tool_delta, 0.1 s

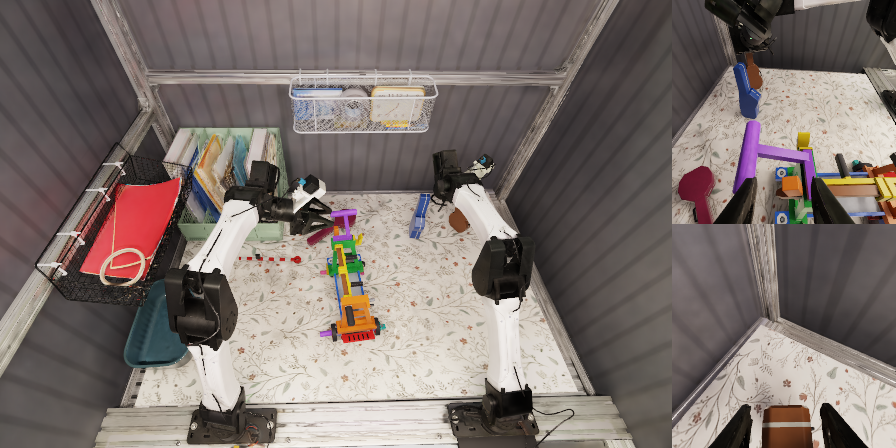R 427 709 701, 73 50 46, 53 1 -85, 47. L -24 621 521, 93 36 11, 11 1 -99, 36. Camera 894, 0 78 63, 100 0 0

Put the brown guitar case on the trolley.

R500500500500500500500 L500500500500500500501
